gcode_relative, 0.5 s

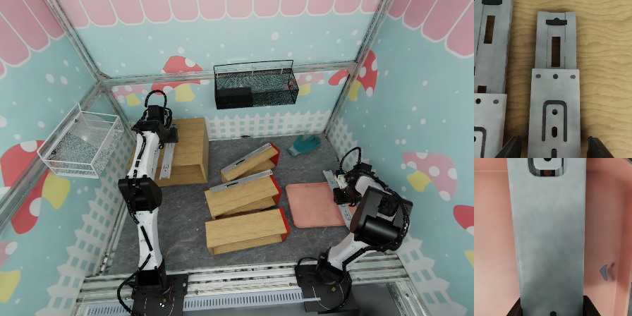R 288 -477 34, 23 -9 -97, -3 -100 8, 41. L 592 307 194, 59 2 -81, 3 -100 0, 54. Camera -104 2 863, 63 -2 -77, -6 -100 -3

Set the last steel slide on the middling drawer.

T1 G91 G1 X-7.1 Y69.2 Z83.4 A1.3 B0.3 C9.6 S0.0
T2 G91 G1 X-0.1 Y0.5 Z-0.6 A0.0 B0.0 C0.0 S54.4
